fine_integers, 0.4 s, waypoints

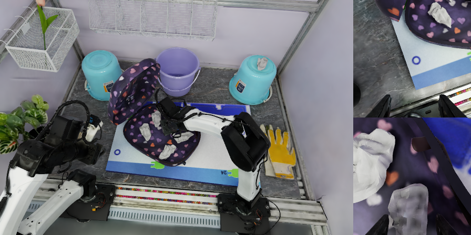R 308 6 51, 40 18 -90, 42 -91 1, 57. L 122 260 182, 47 -17 -86, -34 -94 0, 57. Camera -154 -32 865, 53 2 -85, 7 -100 2
30833,589,5128,-29061,-6509,-6773,5695,12189,25968,18245,29025,-5105,7835,5697

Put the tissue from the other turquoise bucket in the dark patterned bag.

32137,-2834,13011,-29624,-4514,-6897,5782,12199,25976,18217,29025,-5104,7835,5806
